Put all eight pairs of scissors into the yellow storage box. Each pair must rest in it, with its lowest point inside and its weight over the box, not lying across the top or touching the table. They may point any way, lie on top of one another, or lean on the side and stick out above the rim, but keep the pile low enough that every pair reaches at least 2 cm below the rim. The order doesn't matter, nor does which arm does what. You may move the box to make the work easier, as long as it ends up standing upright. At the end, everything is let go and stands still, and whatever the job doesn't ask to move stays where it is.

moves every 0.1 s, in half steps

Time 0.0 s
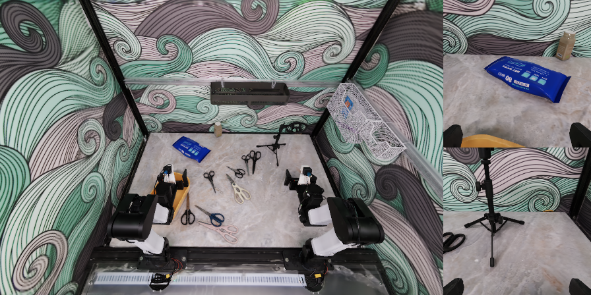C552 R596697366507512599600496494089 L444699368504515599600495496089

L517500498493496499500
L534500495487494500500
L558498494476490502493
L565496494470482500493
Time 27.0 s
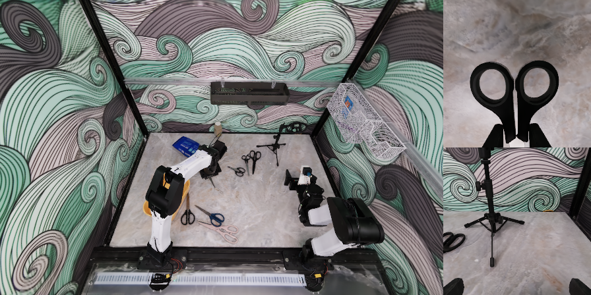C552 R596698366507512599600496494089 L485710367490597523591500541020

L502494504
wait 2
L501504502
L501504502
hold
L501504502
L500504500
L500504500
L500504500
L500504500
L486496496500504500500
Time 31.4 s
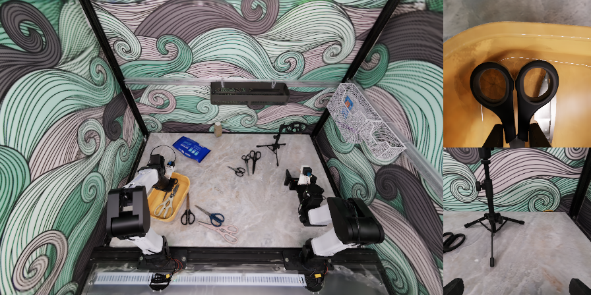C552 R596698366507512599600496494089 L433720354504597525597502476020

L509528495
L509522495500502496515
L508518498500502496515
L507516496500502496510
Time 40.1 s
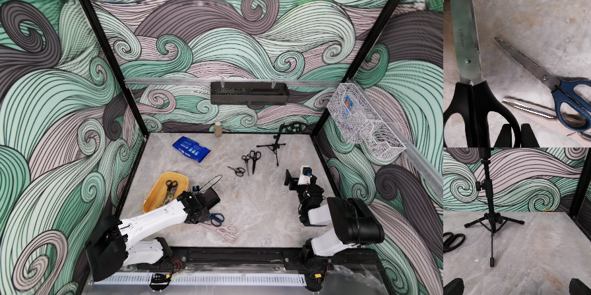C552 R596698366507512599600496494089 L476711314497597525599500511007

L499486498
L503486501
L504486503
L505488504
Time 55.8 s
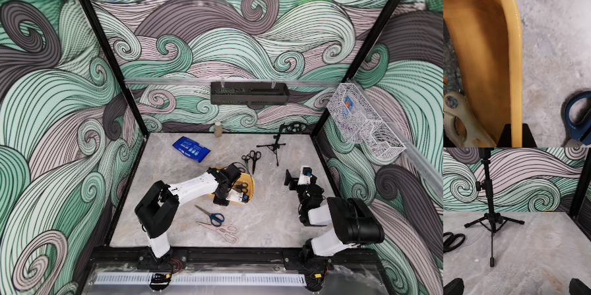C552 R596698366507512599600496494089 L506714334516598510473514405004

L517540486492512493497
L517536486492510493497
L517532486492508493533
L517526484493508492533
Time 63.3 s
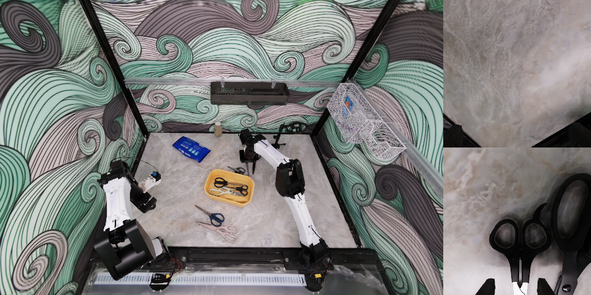C552 R539725399499597525600500504035 L419696325510599514579500439088

R499522507
R499516507
R499510507
R500508504
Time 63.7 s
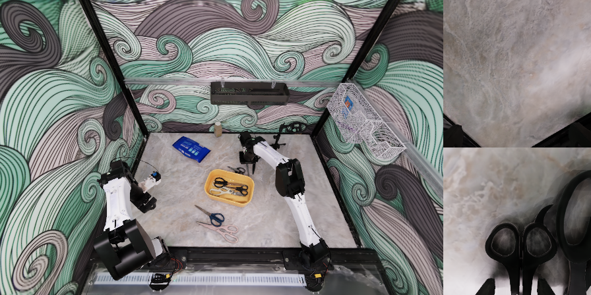C552 R538727399499596526600500504035 L419696325510599514579500439088

R504512498
R505518493499498498500
R505518493496498497495
R505518493496498497495
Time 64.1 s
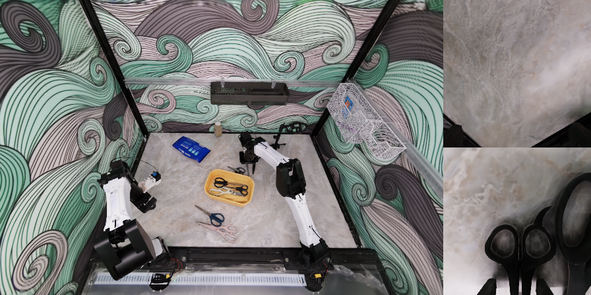C552 R539727399499596528600500504033 L419696325510599514579500439088

R504518491495498498490
R504518491495498498490
R504518491495498498490
R505518488495498498490
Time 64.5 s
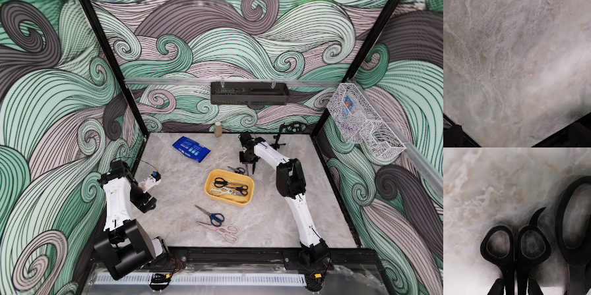C552 R539727400499596529600500504019 L419696325510599514579500439088

R505518488494498497490
R505518488494500497491
R505518488494500497495
R505518488494500497495
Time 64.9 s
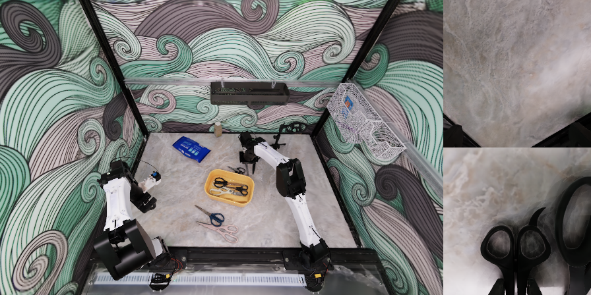C552 R539727400499596529600500505018 L419696325510599514579500439088

R508502485489500497495
R507484480488500495505
R506454478488500495500
R506426477489500497500
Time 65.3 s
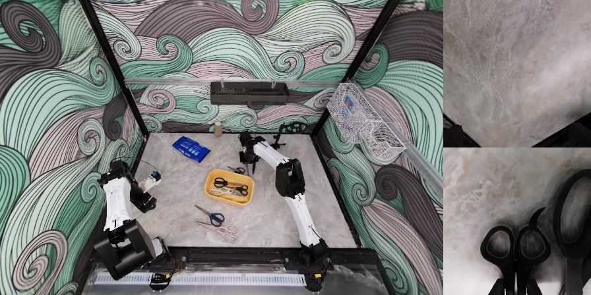C552 R539727399500597526600499505018 L419696325510599514579500439088

R496396484497500499500
R484374495509500504500
R486398499511500503500
R490428499508500502500
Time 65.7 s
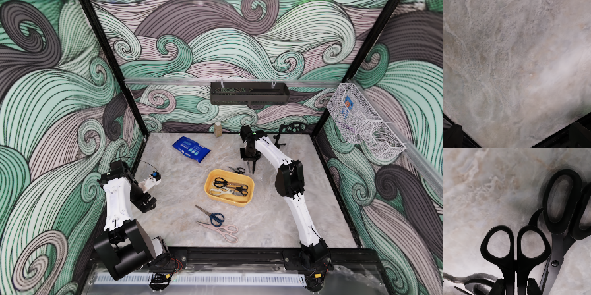C552 R539717396501598521600498505018 L419696325510599514579500439088

R491442500508500502500
R490444507512502505500
R491450512512502505500
R491450512512502505500
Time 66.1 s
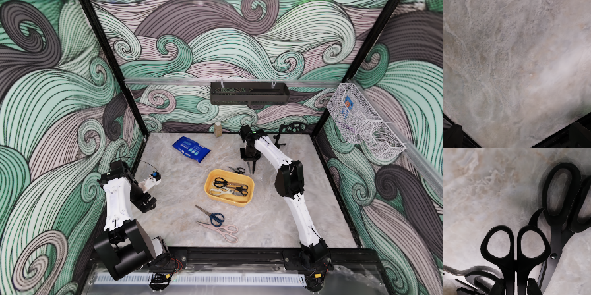C552 R539716395501598520600497505018 L419696325510599514579500439088

R491452512512502505500
R493462508511502503500
R497474504506502503500
R500476504505502502500
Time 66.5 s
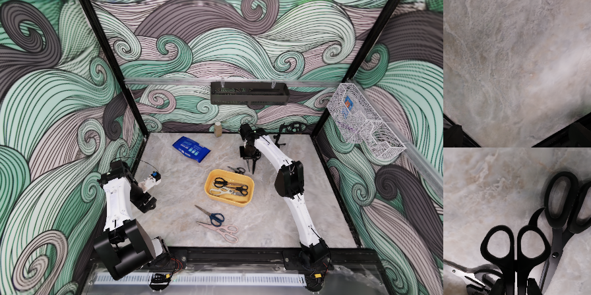C552 R538713396500597523600499505018 L419696325510599514579500439088

R502478504
R502486504
R502490504
R502494504
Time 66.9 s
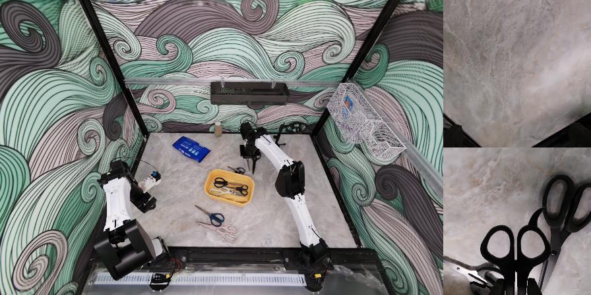C552 R538711396499597525600499504018 L419696325510599514579500439088

R501496502
hold
hold
hold
R499484498500496500500
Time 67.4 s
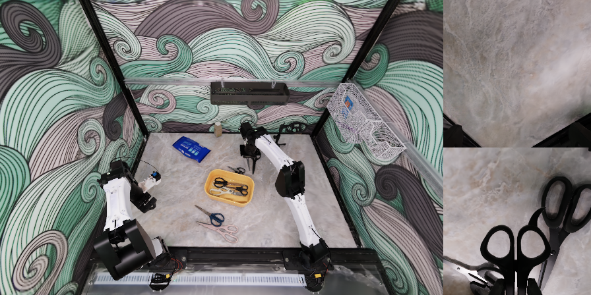C552 R538710396500597525600499504018 L419696325510599514579500439088

R498468496
R491450484500480500500
R486452469496466497500
R475476441493452495500
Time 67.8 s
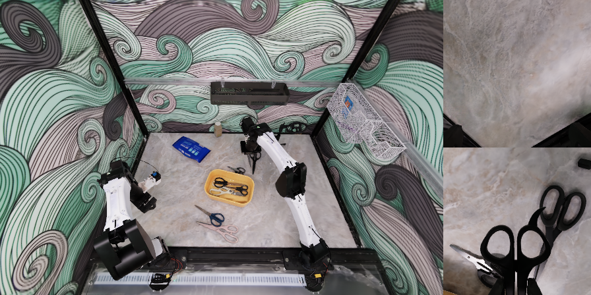C552 R538702396498596528600500508018 L419696325510599514579500439088

R462480425494444497500
R451488417496440500500
R441492429500440504500
R440504435503440505500
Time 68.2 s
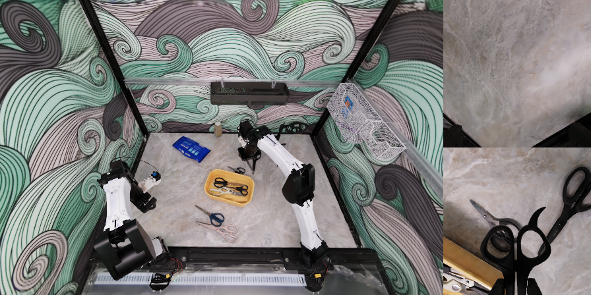C552 R532697382494597524593497536018 L419696325510599514579500439088

R442516436500442504500
R443516433500442504500
R442512434500440504500
R442510431500440504500
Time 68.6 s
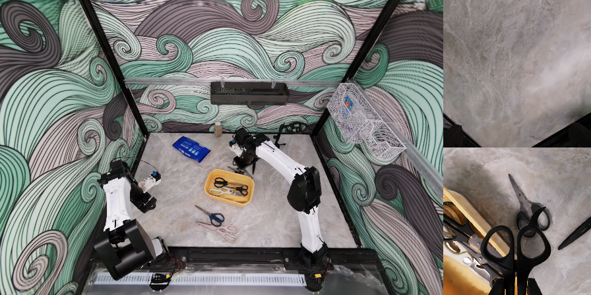C552 R527697372489597521582497557018 L419696325510599514579500439088

R443512428500440504500
R445514427500442504500
R446516425497442504500
R446518425497442504500
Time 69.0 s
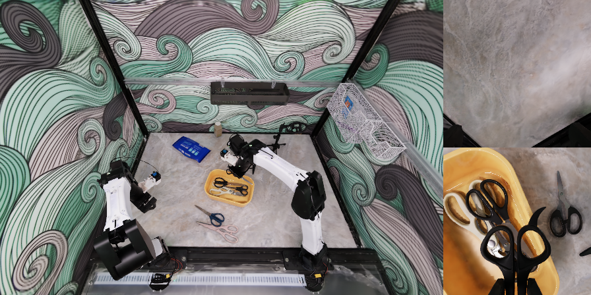C552 R518697359482597517561497579018 L419696325510599514579500439088

R447522424497440504500
R454540427497442504500
R459552436497442504500
R466574455496442505500
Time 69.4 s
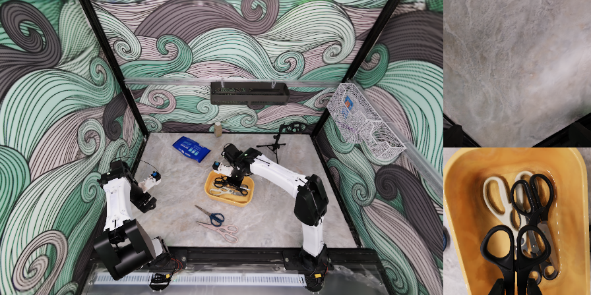C552 R513701348479597512538497592018 L419696325510599514579500439088

R473586471496442505500
R479590486497456504500
R482590492497470504500
R484588495495482503500
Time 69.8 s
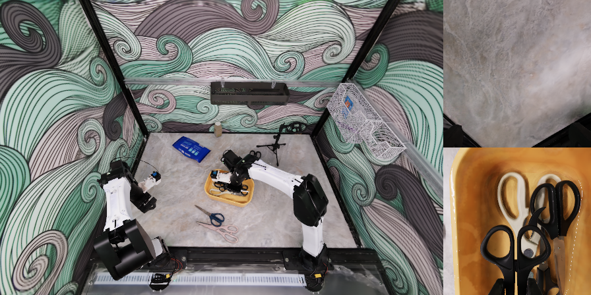C552 R511709346476597510522496597018 L419696325510599514579500439088

R487576493492486502500
R488574491492490502500
R492572489491492500500
R493572488488492499500
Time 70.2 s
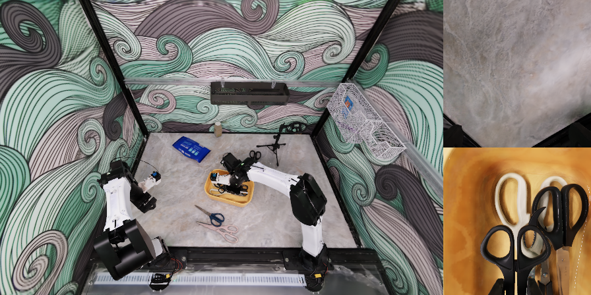C552 R510713347475596510520495598018 L419696325510599514579500439088

R493568488488492499500
R495566487488494499500
R498566483487494498500
R500566484487494498500
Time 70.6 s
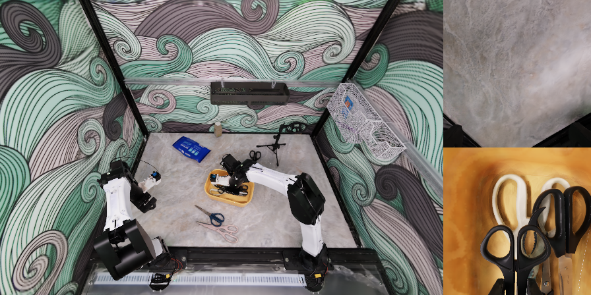C552 R510716348474596511519494598018 L419696325510599514579500439088

R499568482487494498500
R501566481487494498500
R499560482487494498515
R499554482487494498515
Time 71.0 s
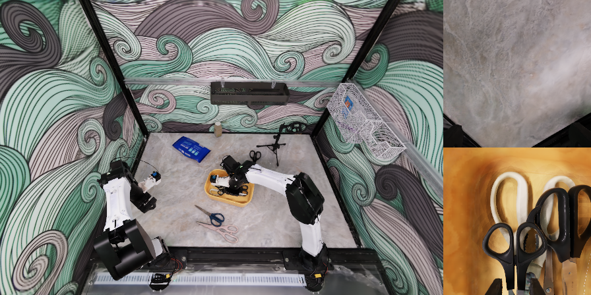C552 R510718348474596511519494598022 L419696325510599514579500439088

R499550482487494498510
R501550481487494498500
R503552480486494496500
R504546482489494497500
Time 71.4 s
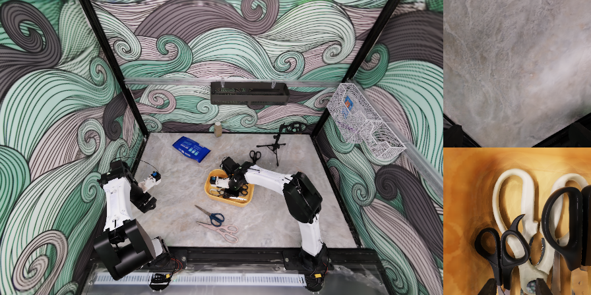C552 R510722346475596507518497598032 L419696325510599514579500439088

R502528487494496497500
R500506496
R499502498
R501502497
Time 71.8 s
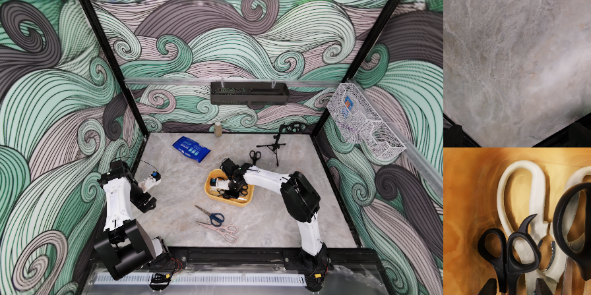C552 R510724346475597505517499599032 L419696325510599514579500439088

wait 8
R502486499
R502470499
R502436499500502500500
R501400502500506500500
R495368503502514504500
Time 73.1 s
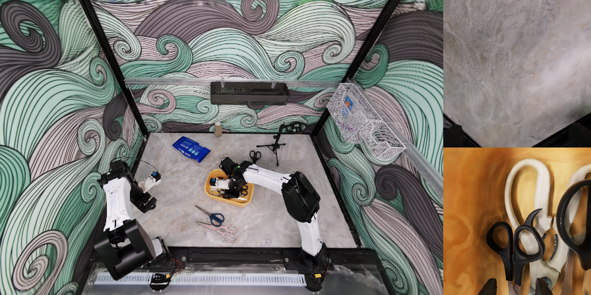C552 R510720345477597503517501599032 L419696325510599514579500439088

R495348498505522504500
R498362479505526504495
R499382464504526503495
R495422448504526503495
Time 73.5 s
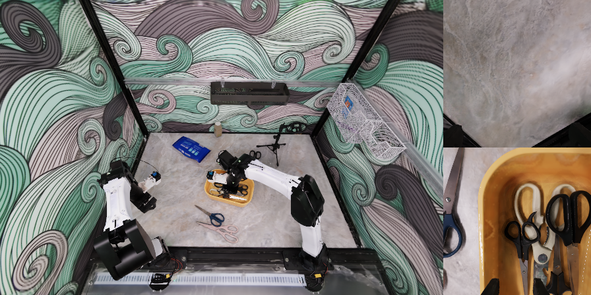C552 R507705341477597505525501597027 L419696325510599514579500439088

R489448442504526503500
R485476442506528503500
R484494445507530505500
R481508456508532507495
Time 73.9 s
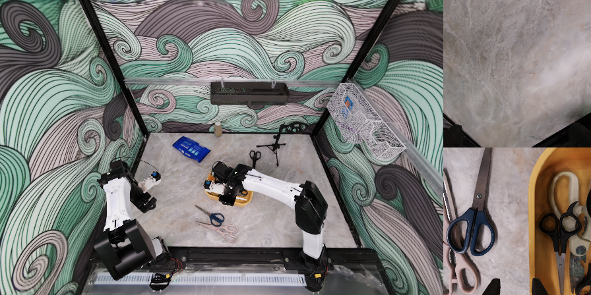C552 R505706330481598504531502595026 L419696325510599514579500439088

R476512468510534510495
R473510483512532514494
R474504494515530515500
R474496503515528515500
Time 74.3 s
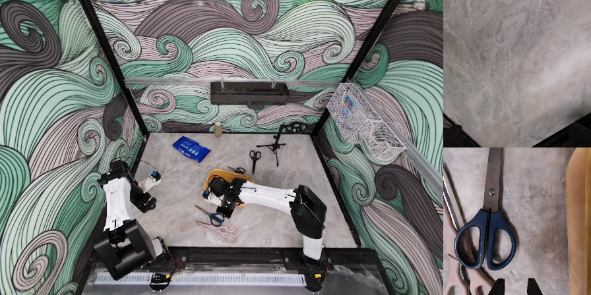C552 R504716321484599505541502591018 L419696325510599514579500439088

R477482512513522516500
R480480518513518516500
R483484518512516514500
R486488517511514512500
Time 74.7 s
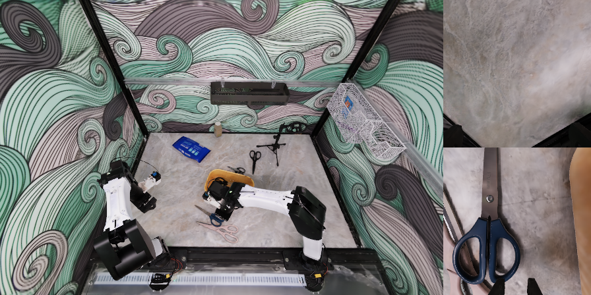C552 R502719319482598508548501588018 L419696325510599514579500439088

R485486515510512510500
R485486515510512510500
R488488516509512509500
R490494515508512507500
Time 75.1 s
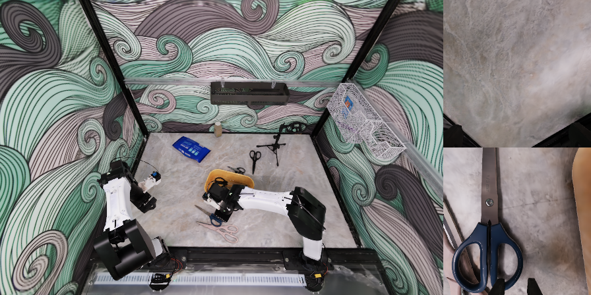C552 R502721319481598510550501586018 L419696325510599514579500439088

R490494515508510507500
R490492515508508507500
R491490514507508505500
R492486515507506505500
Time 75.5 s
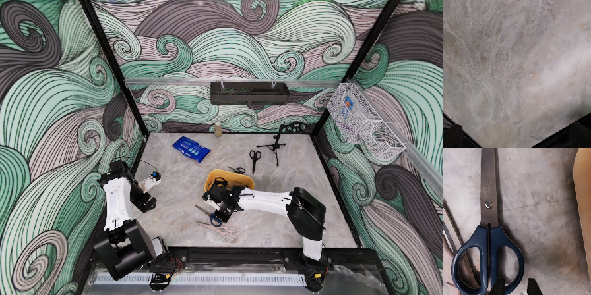C552 R501722319480597511552501586018 L419696325510599514579500439088

R494486515507506505500
R494486515507506505500
R494486515507506505500
R496486514506506503500
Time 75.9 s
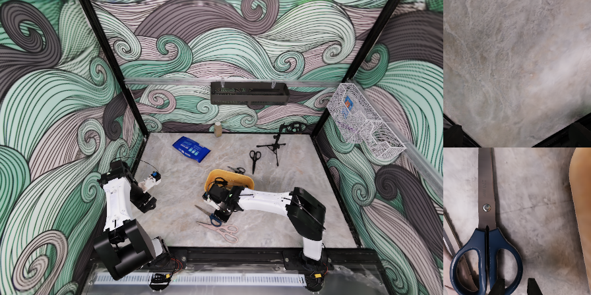C552 R501722320480597512552501585018 L419696325510599514579500439088

R497486511505504504500
R497488506
R496488505
R497488504
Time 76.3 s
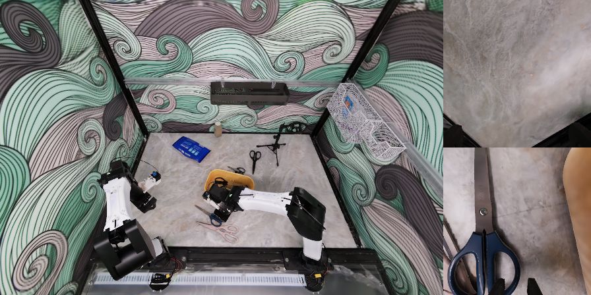C552 R501721320479597514554500584018 L419696325510599514579500439088

R499488503
R498490501
R498492501
R500496500
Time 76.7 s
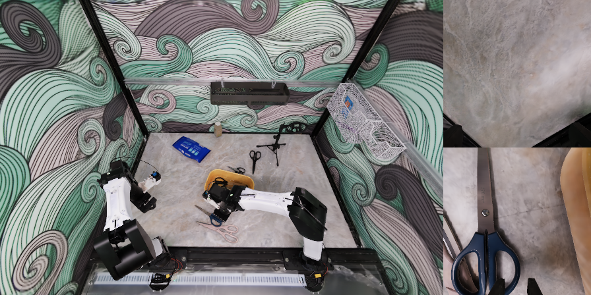C552 R500720321478597514554500584018 L419696325510599514579500439088

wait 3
R496504502
R494508506501502502500
R494518506
R493528504
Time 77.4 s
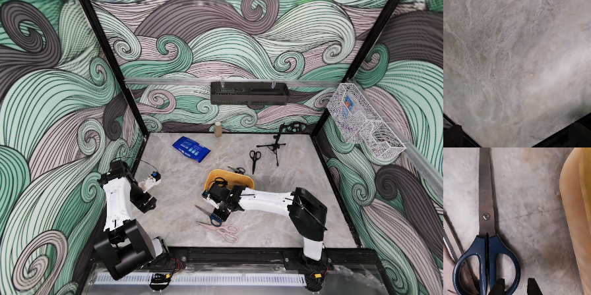C552 R499720321477596515554500584018 L419696325510599514579500439088

R498538501
R501546502
R503546501
R503546501497500495500
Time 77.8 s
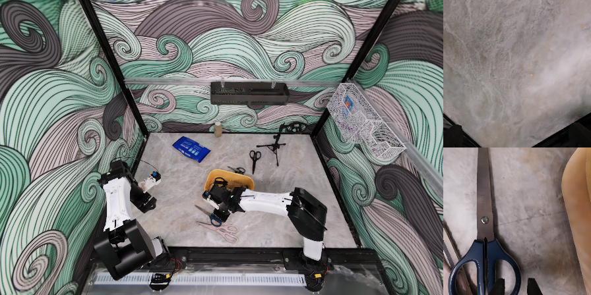C552 R499722321475595516554500584018 L419696325510599514579500439088

R505546497496500493500
R507548496496500493500
R511548494496500493500
R513546495496500493500
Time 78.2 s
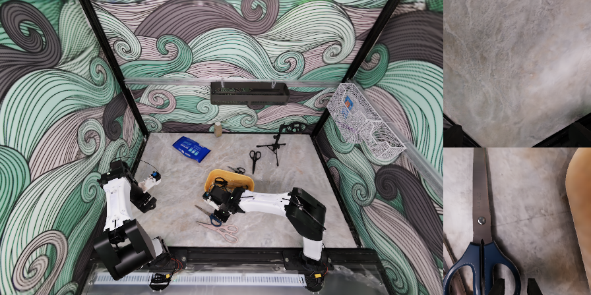C552 R499724321475595516554500584018 L419696325510599514579500439088

R512542496496500493500
R509538495496500493500
R507534496496500493495
R507532496496500493495
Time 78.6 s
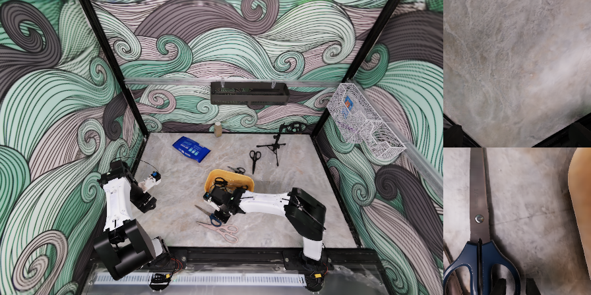C552 R500725321475595516554500584015 L419696325510599514579500439088

R507534496495500491492
R507534496495500491493
R507528496496500493495
R507522496497500495495
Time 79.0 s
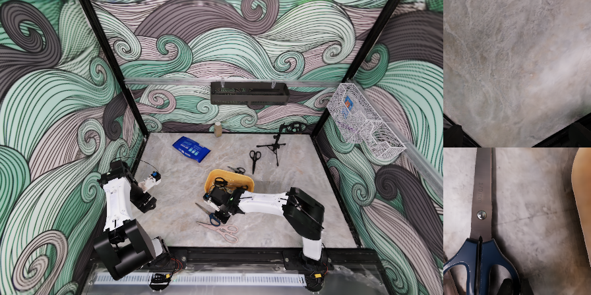C552 R500727321476596516554500584007 L419696325510599514579500439088

R507522496497500495495
R507520496497500495495
R509520495497500495505
R509520495496500493500
R512504493495500491500
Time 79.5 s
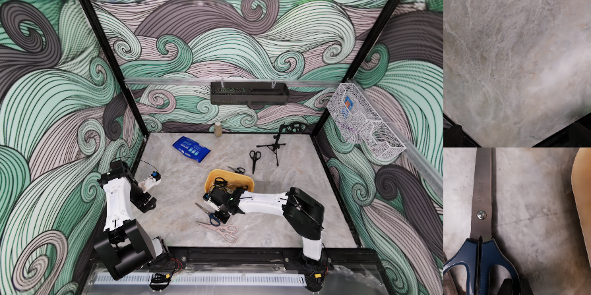C552 R500727321475596516554500584006 L419696325510599514579500439088

R517488493493500488500
R519458494493500488500
R520430496494500489500
R514404509498500496500
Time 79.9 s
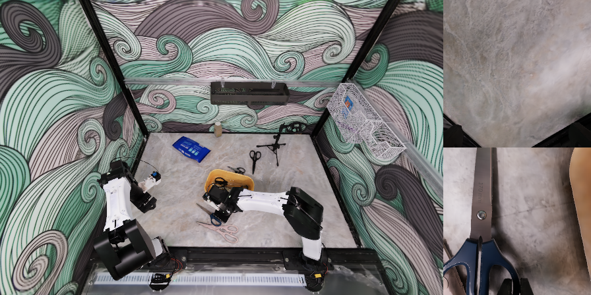C552 R501724320481597513554499584006 L419696325510599514579500439088

R503382523503500505500
R499396523505500509500
R499418514505498509500
R504444503503496505500
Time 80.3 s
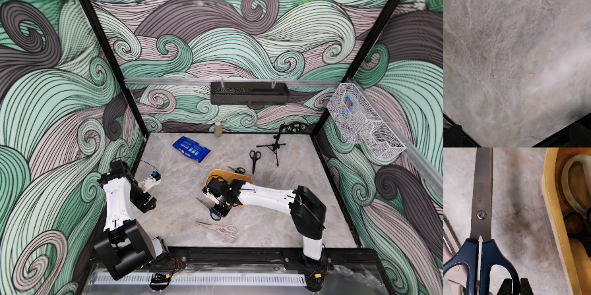C552 R501715324481597514556499583006 L419696325510599514579500439088

R502456499503496505500
R498456501504496507500
R493456504505496509500
R492458507505498509500
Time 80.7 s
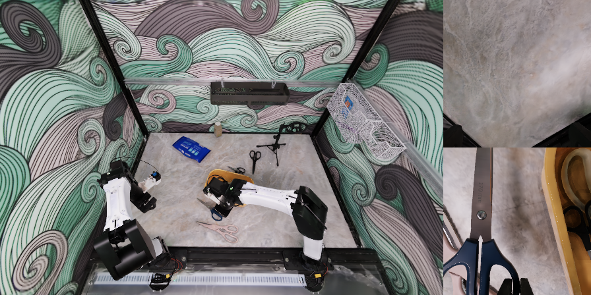C552 R502713323482597513555499584006 L419696325510599514579500439088

R492466507505498509500
R497482504
hold
R502506499
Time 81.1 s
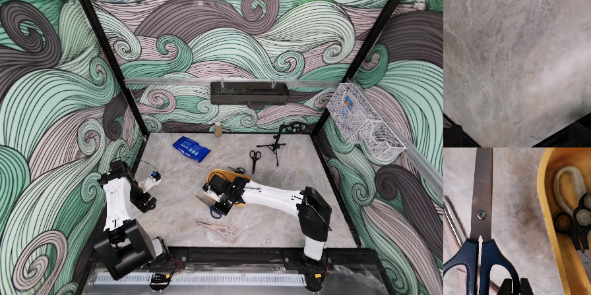C552 R501709324478596515554499584006 L419696325510599514579500439088

R502508499
R502506499
R502506499
R502506499
R501506497
R501506497
R501506497
R501506497
R503490501
R504472503
R514454513499492498500
R521436527500486500500
R537442544503478501500
